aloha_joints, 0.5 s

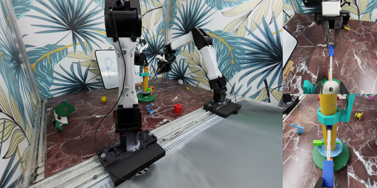R joints 3 118 96 -78 -60 -103, 358 -140 165, -15 86 -49, 99 16 -2, 13. L joints -28 94 74 -18 43 28, 337 -9 239, 16 -87 -46, -98 -19 2, 22. Camera -301 462 349, 77 -53 -36, -57 -82 0
[-0.490, 1.644, 1.287, -0.316, 0.755, 0.491, 0.23, 0.045, 2.062, 1.669, -1.366, -1.040, -1.793, 0.14]

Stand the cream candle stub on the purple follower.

[-0.490, 1.644, 1.287, -0.316, 0.755, 0.491, 0.00, 0.061, 2.051, 1.651, -1.328, -1.042, -1.763, 0.00]
